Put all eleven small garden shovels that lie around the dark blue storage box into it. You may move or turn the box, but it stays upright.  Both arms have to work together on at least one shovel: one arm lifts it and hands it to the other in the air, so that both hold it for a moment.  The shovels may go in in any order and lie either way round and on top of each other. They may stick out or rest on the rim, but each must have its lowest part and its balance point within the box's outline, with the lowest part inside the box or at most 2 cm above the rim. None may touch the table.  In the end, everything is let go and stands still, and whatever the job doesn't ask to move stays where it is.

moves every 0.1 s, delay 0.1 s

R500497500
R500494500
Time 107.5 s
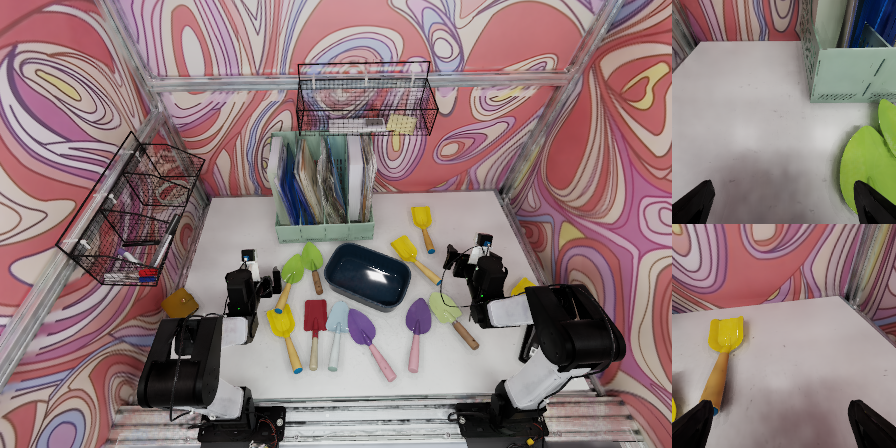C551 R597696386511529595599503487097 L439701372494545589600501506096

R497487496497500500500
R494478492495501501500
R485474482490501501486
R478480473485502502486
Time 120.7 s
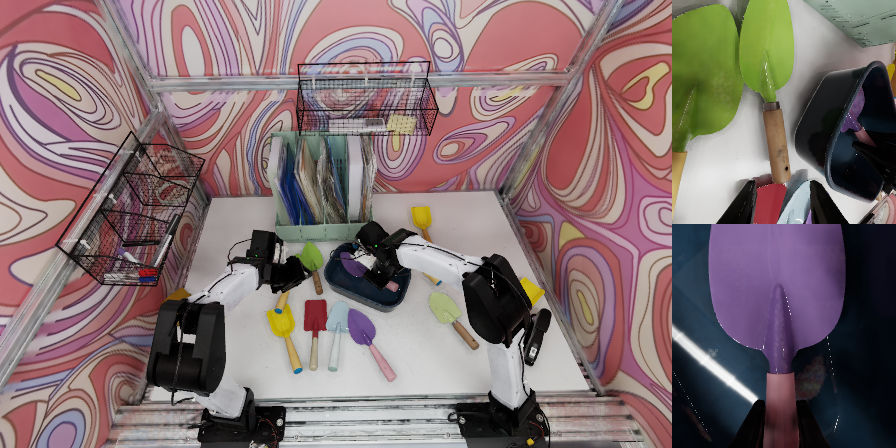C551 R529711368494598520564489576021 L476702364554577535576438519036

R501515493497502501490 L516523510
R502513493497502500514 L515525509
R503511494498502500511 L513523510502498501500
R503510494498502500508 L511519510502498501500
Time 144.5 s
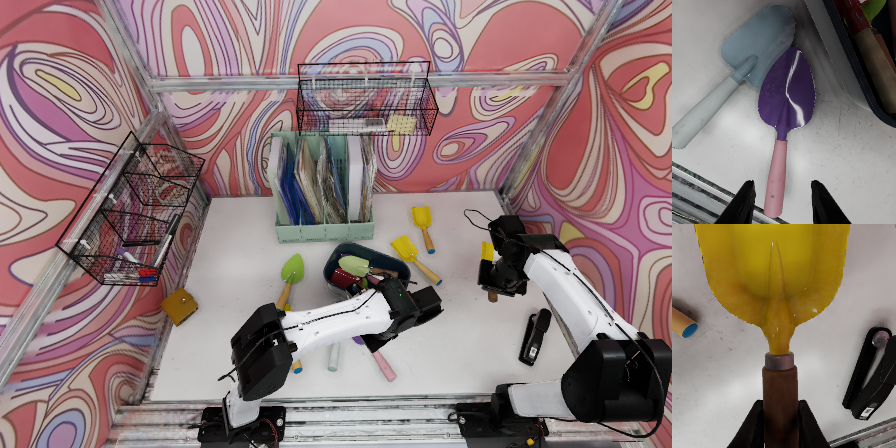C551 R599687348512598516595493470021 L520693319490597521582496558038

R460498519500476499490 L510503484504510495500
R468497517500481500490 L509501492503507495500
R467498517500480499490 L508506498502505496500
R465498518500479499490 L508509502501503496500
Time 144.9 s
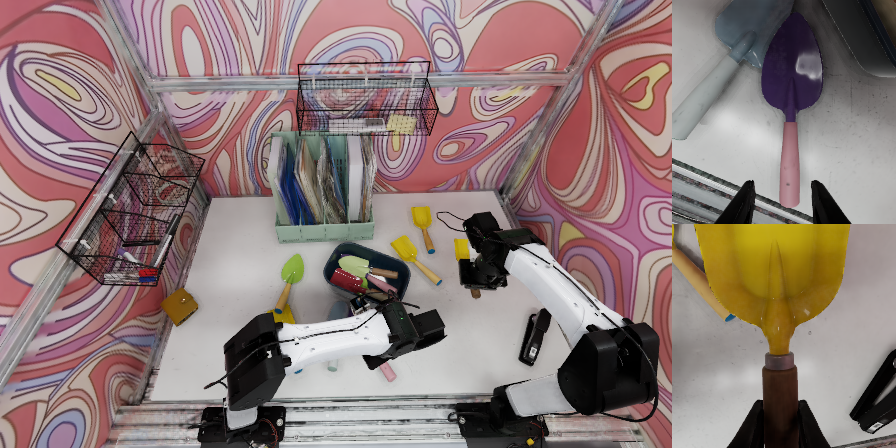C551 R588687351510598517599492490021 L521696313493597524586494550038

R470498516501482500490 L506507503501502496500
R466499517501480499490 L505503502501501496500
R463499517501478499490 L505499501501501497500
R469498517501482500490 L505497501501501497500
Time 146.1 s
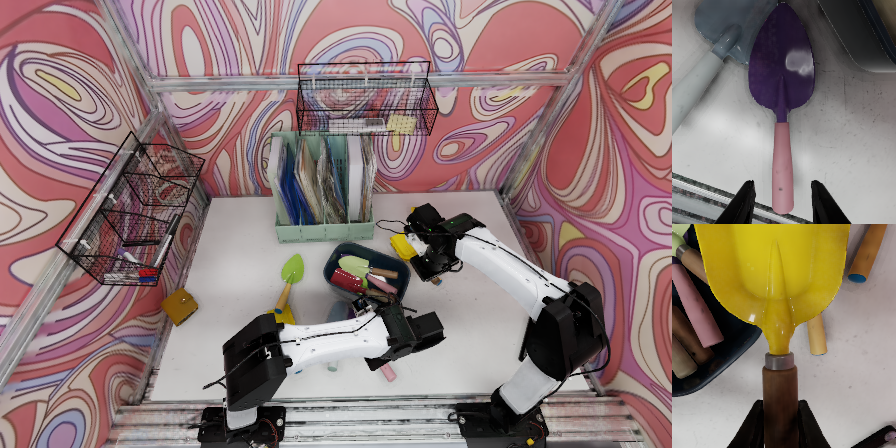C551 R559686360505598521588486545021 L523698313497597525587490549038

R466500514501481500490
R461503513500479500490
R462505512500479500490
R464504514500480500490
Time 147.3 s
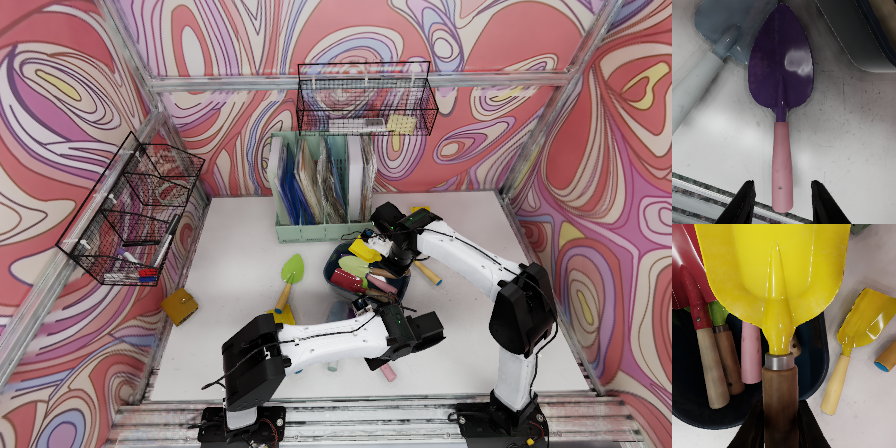C551 R539690366501598522561482577021 L523698313497597525587490549038

R479506508501489503490
R479507508501490503490
R481505508501492504490
R483504508501494504490
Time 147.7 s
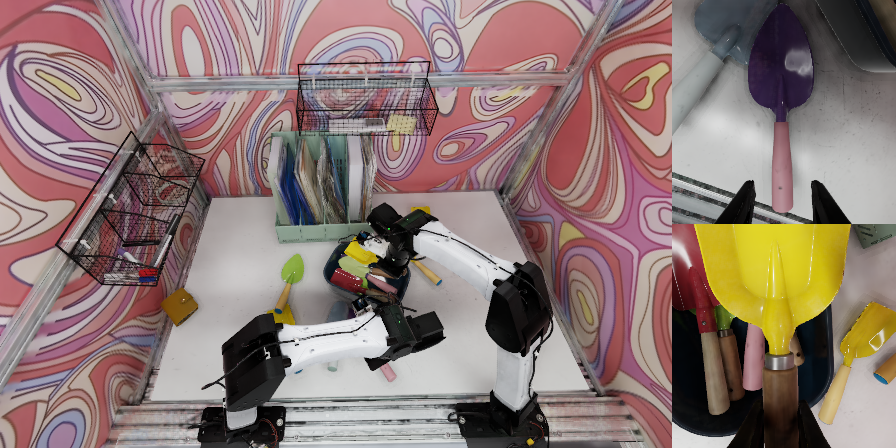C551 R537691367500598522555482581021 L523698313497597525587490549038

R485502507501495504490
R486502507501496504490
R487502506501497504490
R487503506501497504490
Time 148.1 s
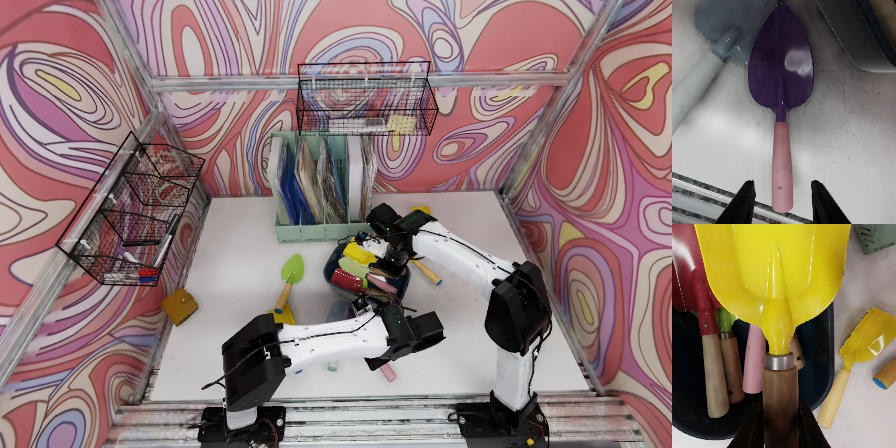C551 R536691367499598522554482582021 L523698313497597525587490549038

R488502505501497503490
R491502503
R495500501
hold
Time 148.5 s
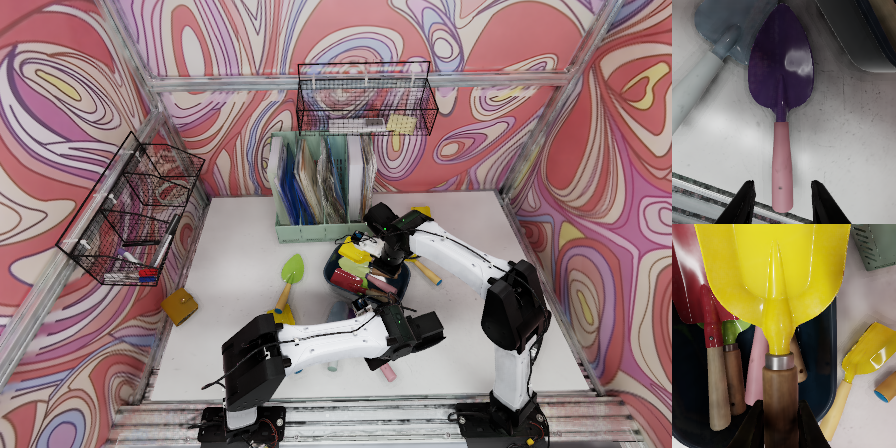C551 R533692368496597523552482584021 L523698313497597525587490549038

hold
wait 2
R500506498497501503490 L501508500
R499512497494502505490 L503515501
R498526495489504510490 L505529503
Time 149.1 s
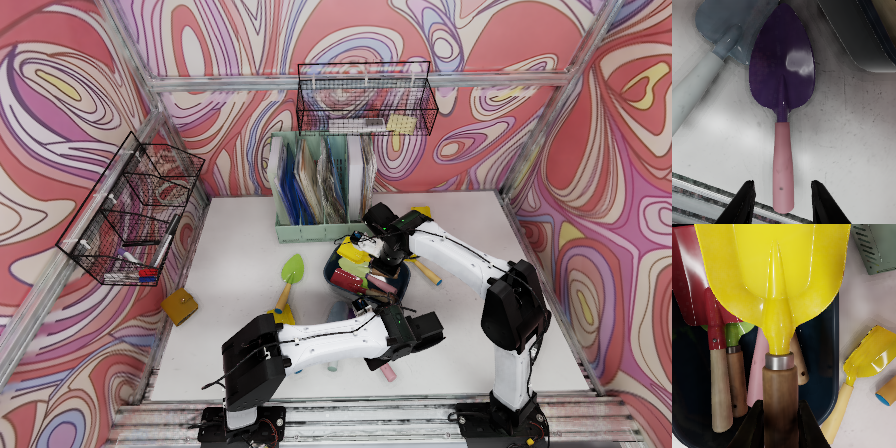C551 R532692368494597522552484584021 L523699313496597525587491549038

R498539493485505513490 L509539505500501499500
R501539493485505511490 L510538505
R500538493486505510490 L512538506
R497533495489504511490 L512535508
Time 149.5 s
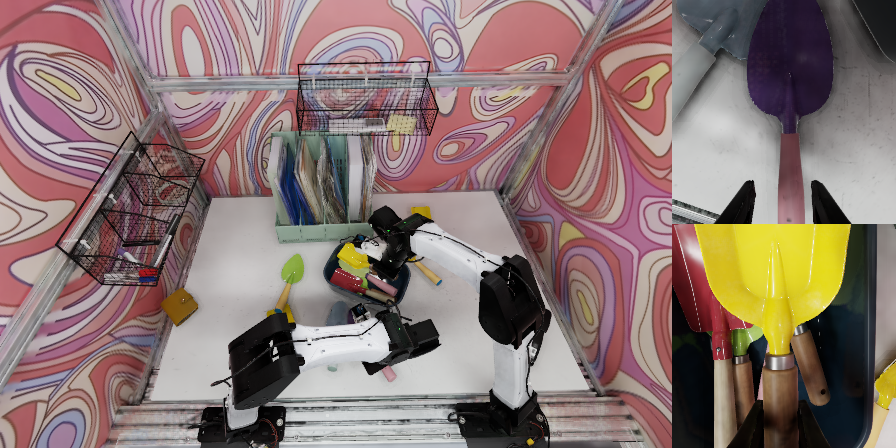C551 R532701367486598511555498584021 L522708313495597525587493548038

R497527495492503509490 L511530508
R499524495494503506490 L509526507
R500516496496502503514 L508516506500500498469
R500511496497502502511 L507510505500500498469
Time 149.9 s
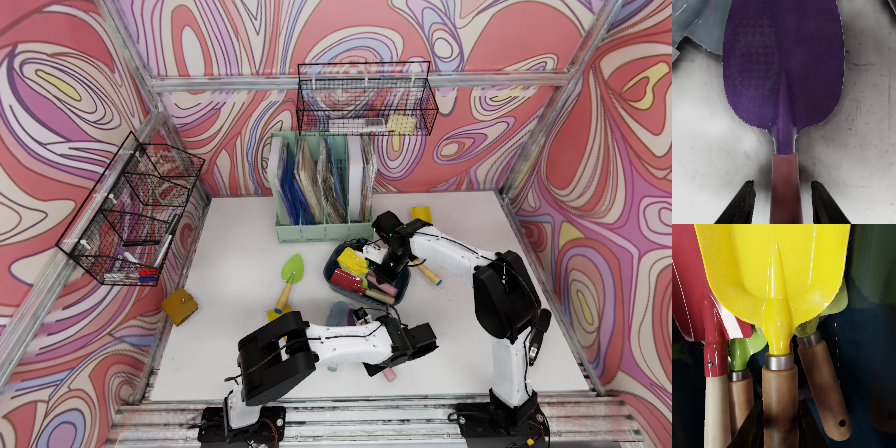C551 R531708367479598506556507583022 L524715314496597525588492548031

R502509496497502501509 L504508504500500499484
R504510494496502500500 L503508504500500500488
R505504493495502499500 L501502503499501500488
R506498493495502499500 L501495502499500500488
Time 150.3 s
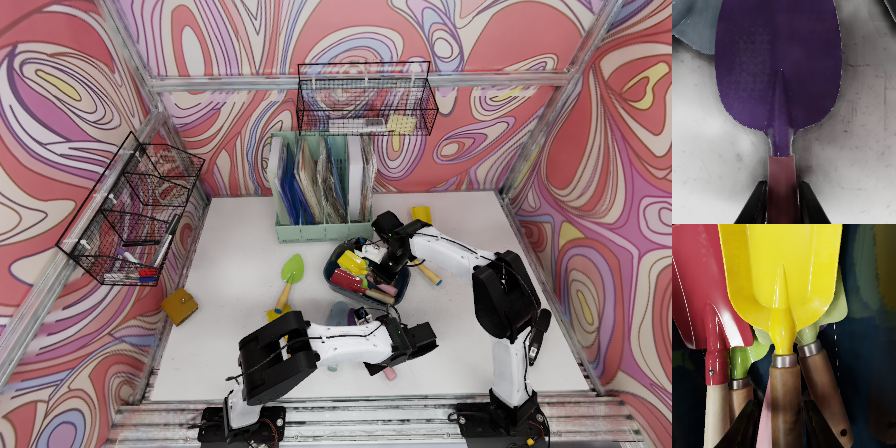C551 R530708368476597507556508583032 L524716315497597525587491548020

R507481495495502499500 L500478501
R508464497496502499500 L500461500
R512452500498504499500 L502446504500498497490
R518449497498506498500 L503437508500495496490
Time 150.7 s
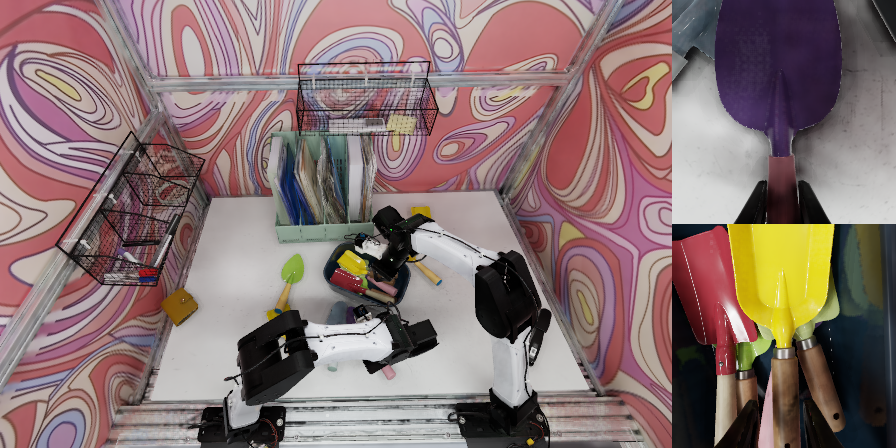C551 R530702369476597506556508582032 L523711315495597525588492548020

R532461495497509497500 L501441515499491496490
R542467497499512497500 L498450520497487497490
R543474499500512497500 L495463519496486498490
R546482501501512496505 L495475522496486498490
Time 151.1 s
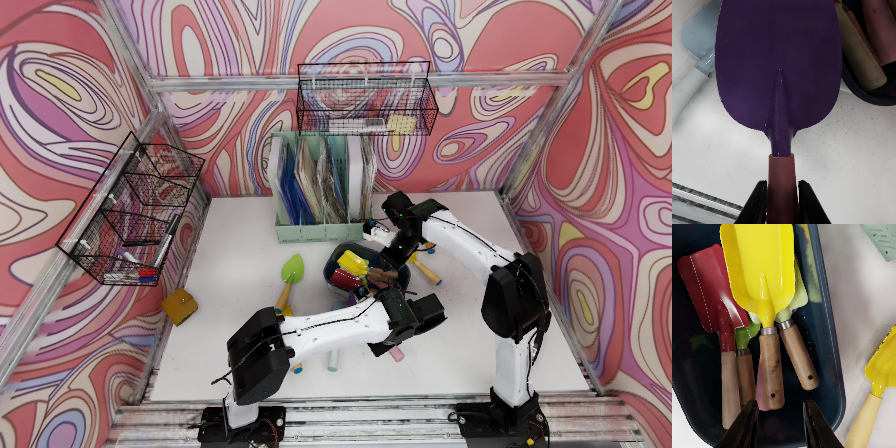C551 R536692371477597508562509578032 L525693321499597526583486554020

R547490500501512496505 L496486525496487498490
R551496501501512495500 L499493530495487498490
R538495500501509496500 L501498522496490499490
R537492504503508497500 L504502526497490498490
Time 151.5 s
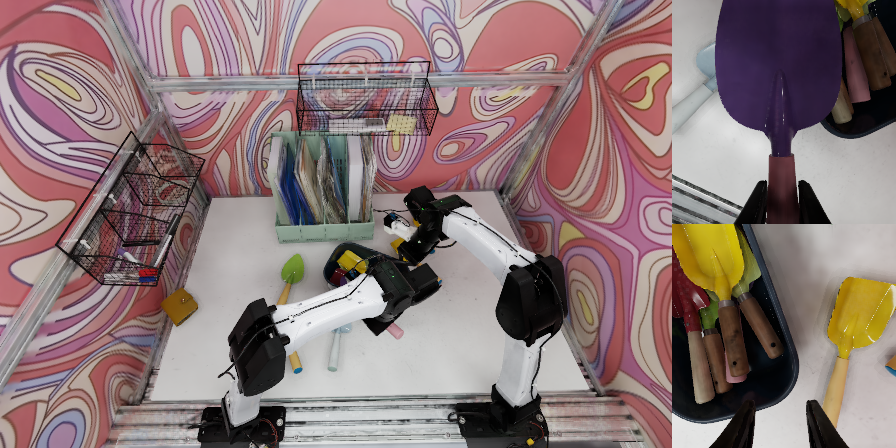C551 R550691373481598510571507570036 L523686330499597524574485565020

R538491505504509497500 L504505531497489497490
R543492505504510497500 L506506539497488496490
R538492505504509497507 L505508542498487495490
R527494503504506497507 L505509536498489496490
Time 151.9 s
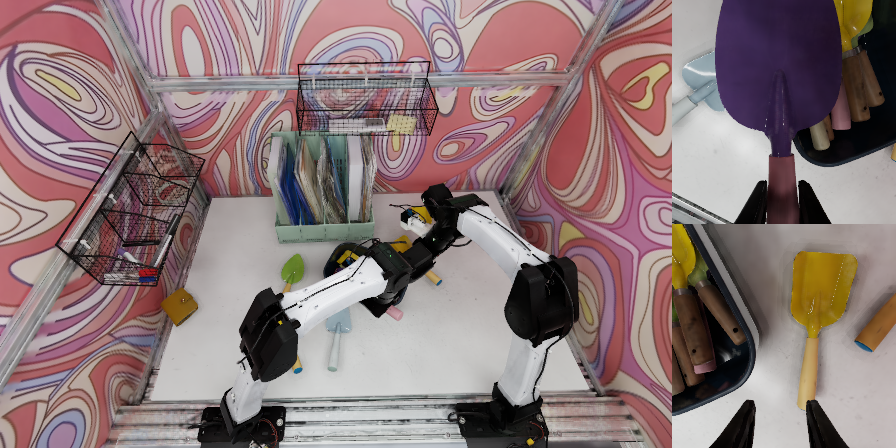C551 R561691376484598513578505562037 L523687341498597522566485573020

R516495500503503497500 L506508527498491496490
R511495498503502498500 L508507522499492496490
R510494498503502498500 L507507518499493496490
R510494498503502498500 L506506516499494497490
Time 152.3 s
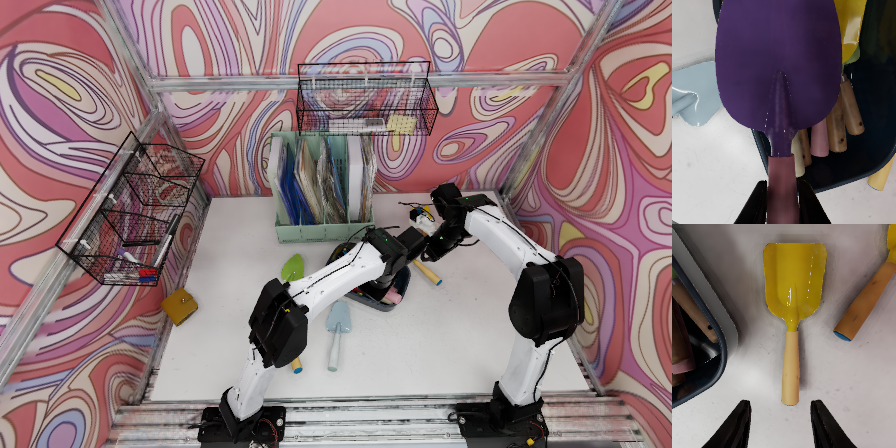C551 R565691377485598515581503559042 L523689349498598521559484579020

R509493498503502498500 L506505512499496497490
R508495498502502498500 L507505510499496497490
R507498497 L506505509499496497490
R506500497 L506506511499495497490
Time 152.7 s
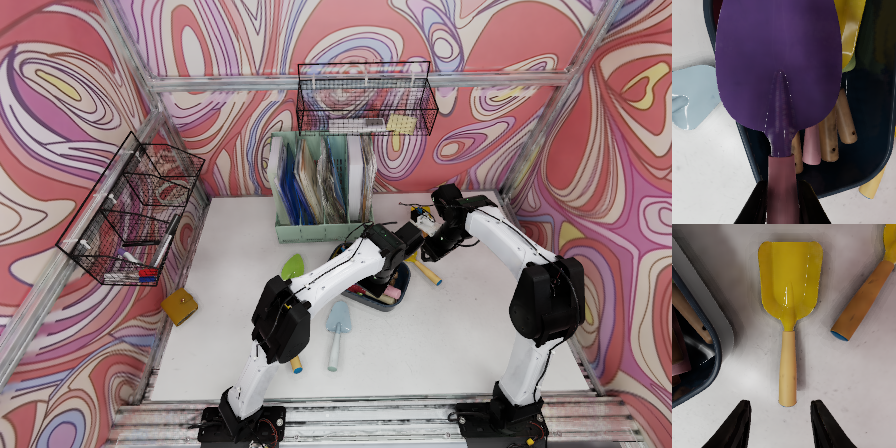C551 R566692378486598516581502558042 L523690352499598521556483581020

R506503496 L506507513499495497490
R506503497 L506507513499494497490
R506500497 L506506510499496497490
R506497498 L506505506499497497490
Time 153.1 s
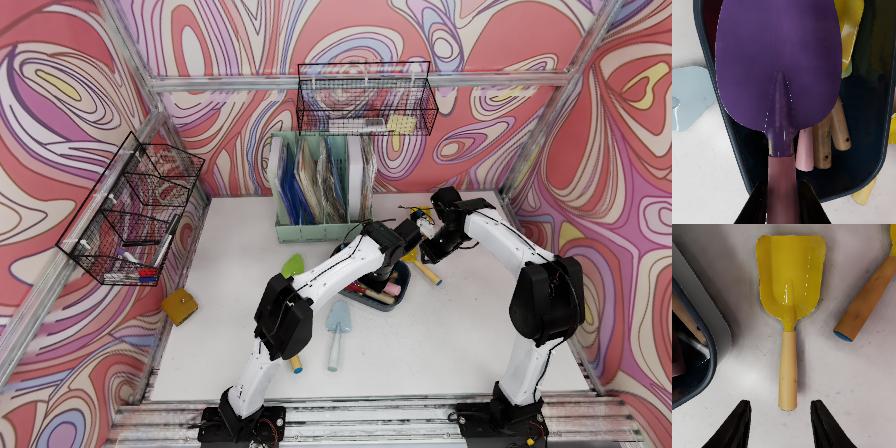C551 R566694377486598516581502558042 L523691355499598521553483583020

R506495498 L506504504499498498490
R506495498 L506503504
R506495497 L506503504
R506495496 L506504504
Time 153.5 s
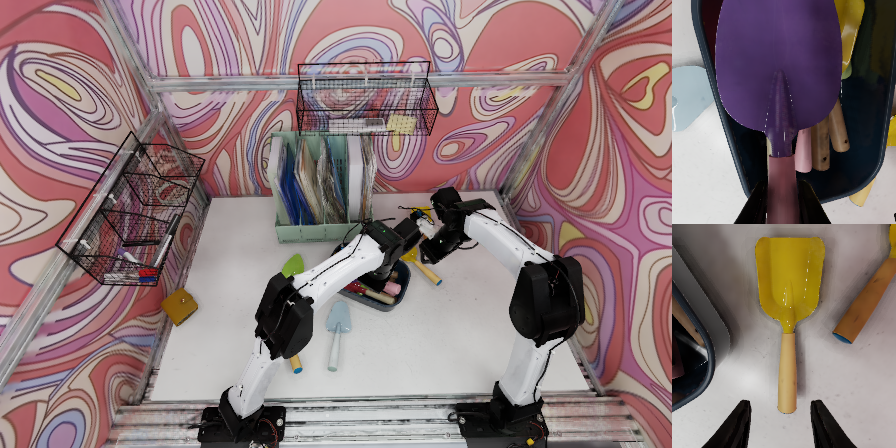C551 R566695378486598516581502558042 L523691355499598521552483584020

R505495497 L504504503
R503495498 L502503502
R502496499 L502500502
L501498502
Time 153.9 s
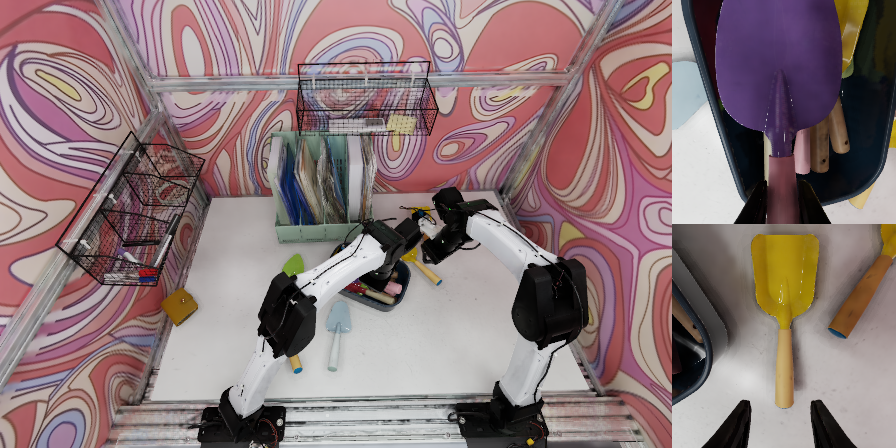C551 R567693377487598518582500558042 L524692356500598520551483585020

hold
R500502498
R500501499
hold
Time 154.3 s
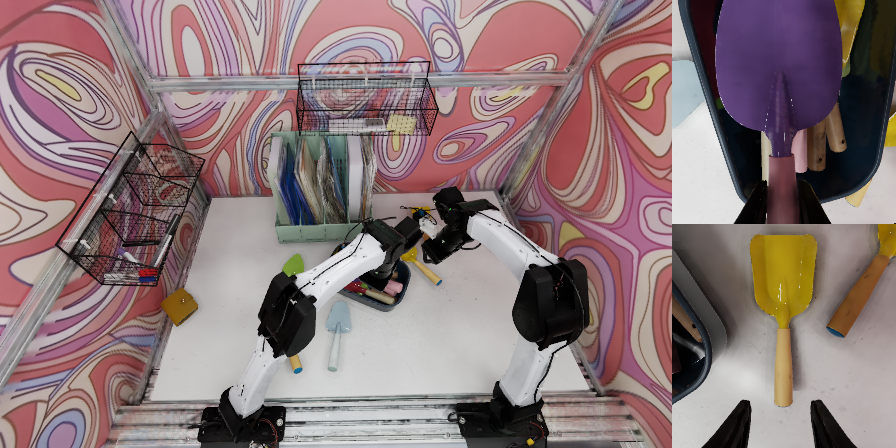C551 R568693377488598518582500558042 L524691356500598520550483585020

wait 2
R499506501 L500505500
R499513502 L501510500
R499527504 L501521500501500502490
R498540507 L501530500
R497534509 L502525501
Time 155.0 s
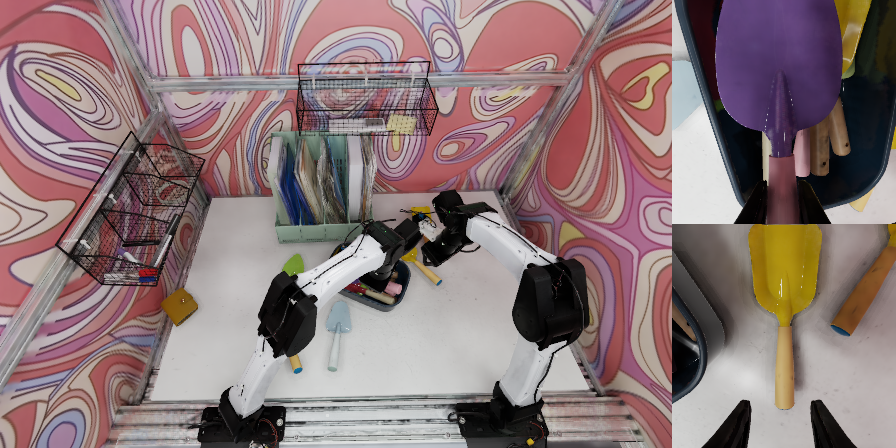C551 R568697376488598517582500558042 L524694356499598519550484585020

R497540512 L503522503502500502490
R496544513501500502500 L504519504503500501490
R497538510 L502516503503500502490
R496538508 L500515502502499502490
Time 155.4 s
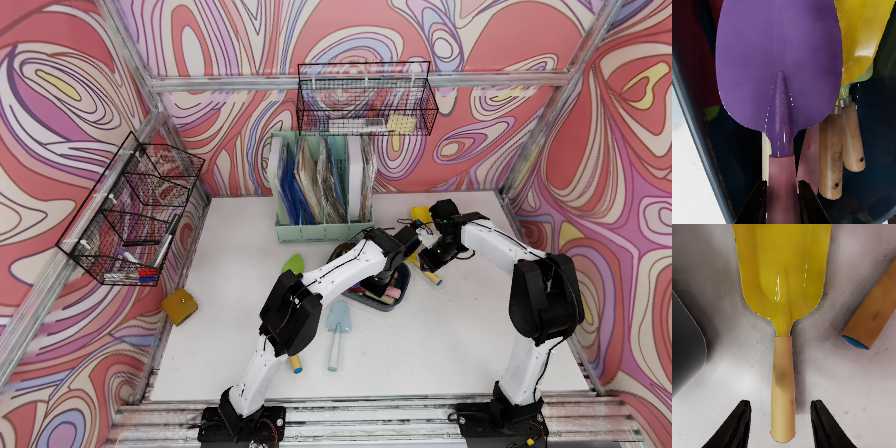C551 R568706377488598517582500557042 L524701356499598519550485585020

R495535509 L500512502
R494532508 L500509502503500501514
R495530506 L499508501502500502511
R495521505500499501466 L499506501502500502509
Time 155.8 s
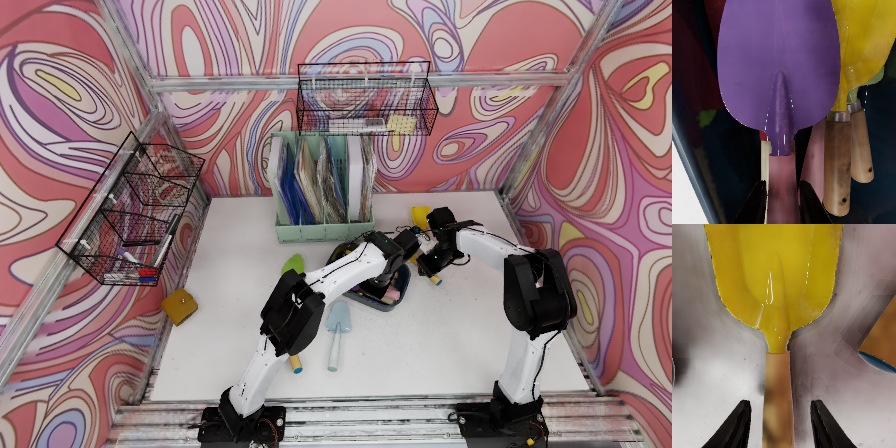C551 R568714379488598518582500557042 L524704356498598519550484585026

R494515505500499502466 L499505501
R494512504500499502481 L499498499
R494512503499499501487 L498492498
R495506502499499501487 L493478496501503501500
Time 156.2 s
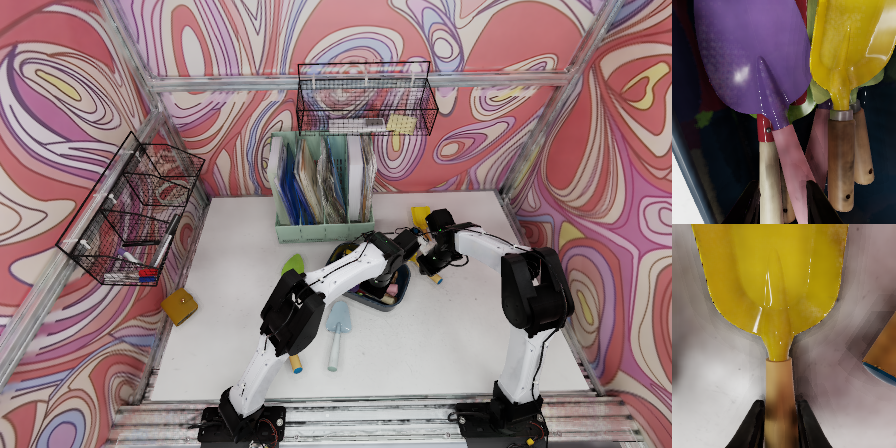C551 R568716380488597519582499557022 L524704357498598520550484585031

R495500502499499501487 L490464495501506501500
R496498502 L489463495501507501500
R495484502 L483461495500513500500
R495469503 L475464497499518499500
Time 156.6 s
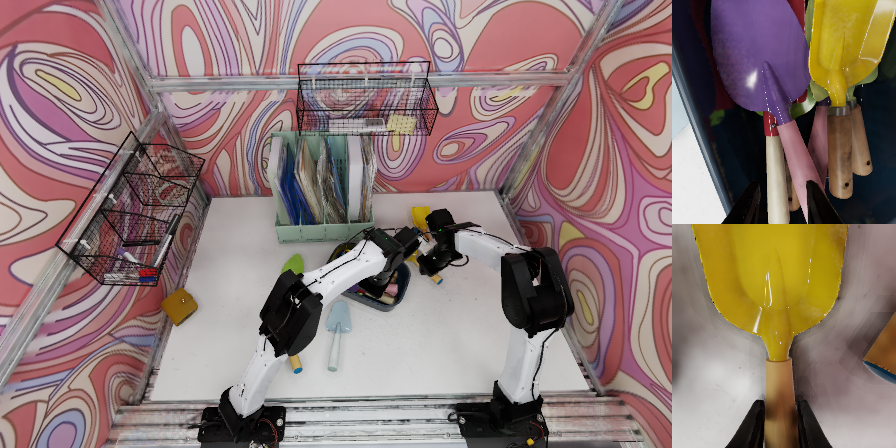C551 R568715379488598518582500557022 L523699356497598519553486583031

R495466505 L474472498499517499500
R493458503500497502490 L468482497497520500505
R491454500499494502490 L466490495496523501505
R490459498499493502490 L471494495497521500500
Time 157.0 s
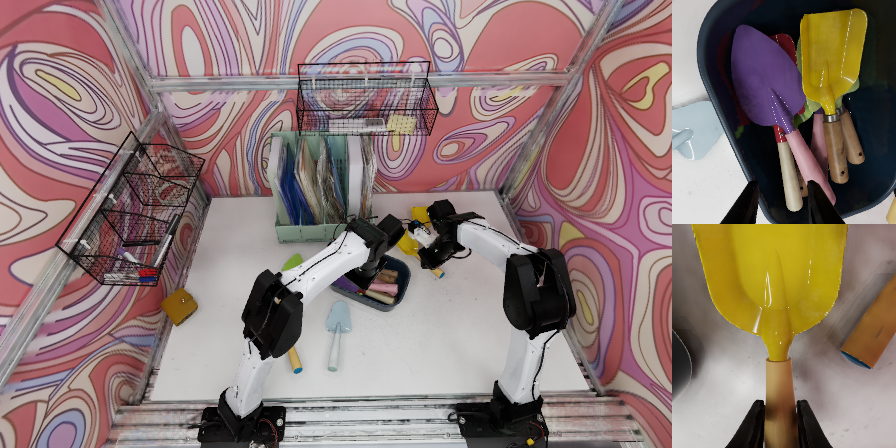C551 R567707381488598517582500557022 L514693357500599517564487576034

R485459495498488502490 L470493497498522499500
R479459491496483502490 L471490499499523498500
R477463491496482502490 L475490499499522498500
R467472489495478502490 L472490501499524498506
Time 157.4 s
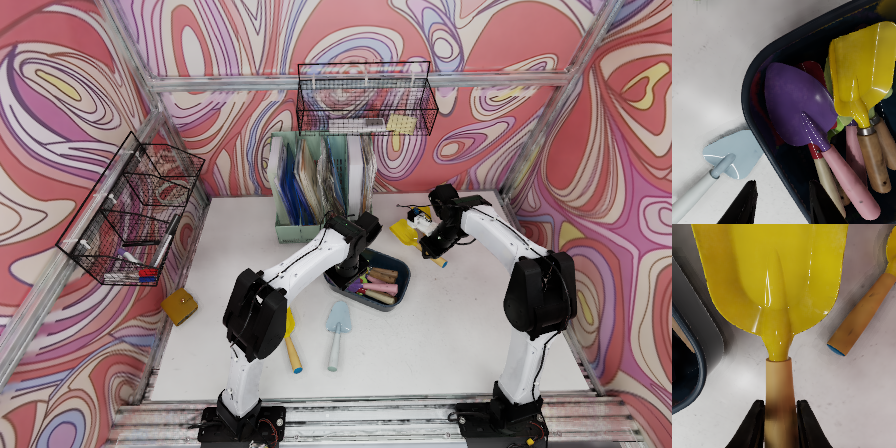C551 R565693382486598517577500564022 L503693356501599511576493564035

R460487484492476501490 L468491500499527498506
R466499485491480500490 L474492498499523498500
R462508485490480500490 L473491499500523499500
R460512485491480500490 L473491499500524499500
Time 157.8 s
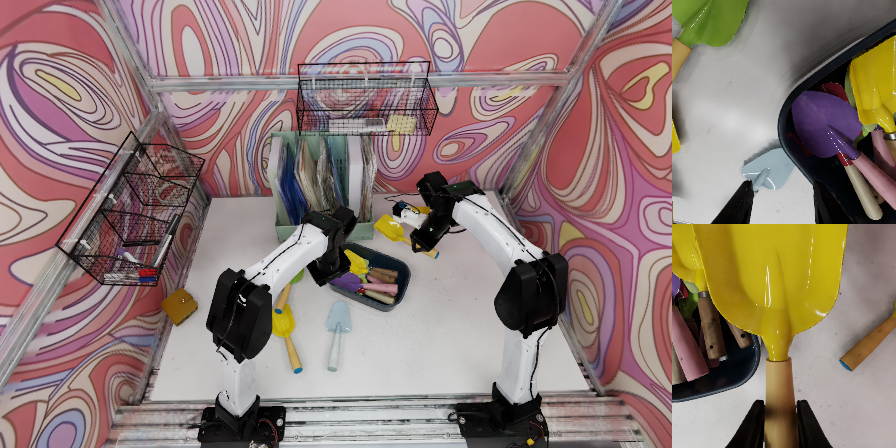C551 R555685379483598512563502577022 L492693357503600507587494549040

R462511488492482500490 L475493496499522499500
R457512488493480500490 L470493496499523500500
R455513487493478500490 L466493497499525500500
R463513490494481500490 L471493495499522500500
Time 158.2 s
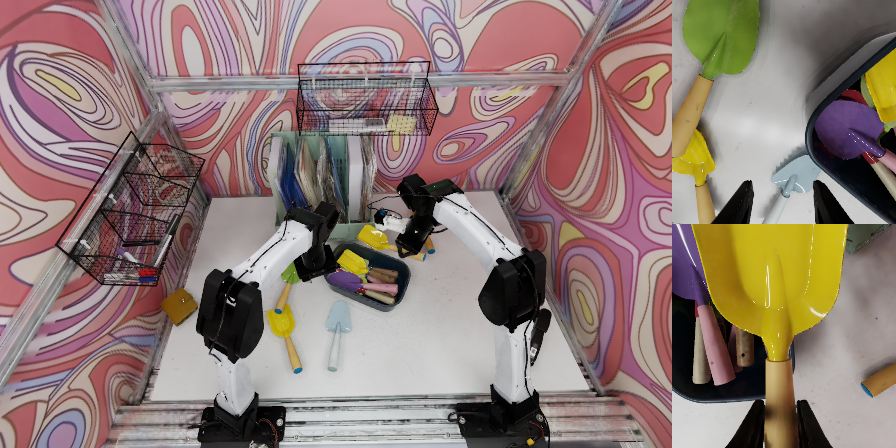C551 R544686376483599504549505587022 L483692359504600504594495533040

R470514490493483500490 L468494496499524501500
R478513490493485500490 L466496495498527501500
R484510493494489501490 L473496494499522501500
R489510494495492501490 L473498495499522501500
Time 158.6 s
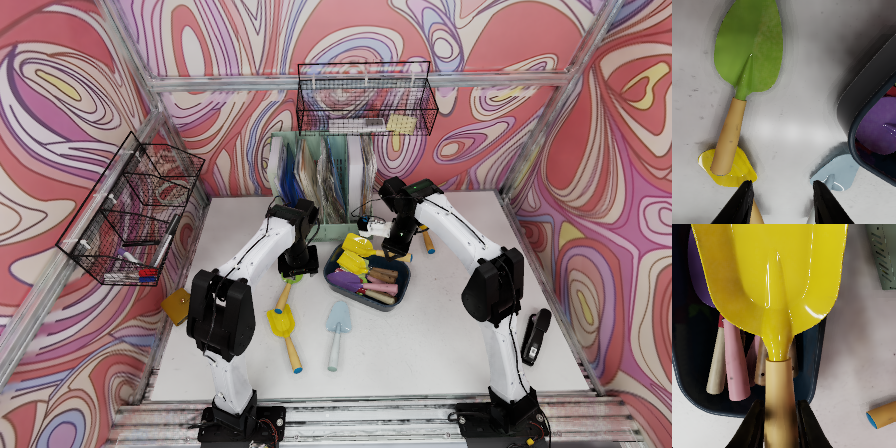C551 R536688375484599499536507593022 L472693360503600501599497515040

R492509494496495501490 L476499495500522501500
R491508495496496501490 L477500496500521501500
R491508496496496501490 L482499496501517501500
R491508496496496501490 L486500497502515501500
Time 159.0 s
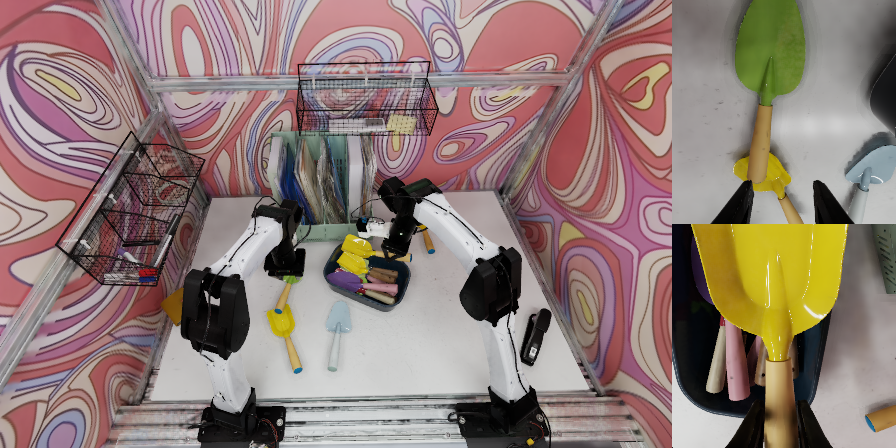C551 R535688374484599498533508594022 L464694359502600497600498498040

R492508496497497501490 L489502497502514501500
R496506497 L491502498502513501500
R499502499 L493502501503509501500
L497502503504506501500
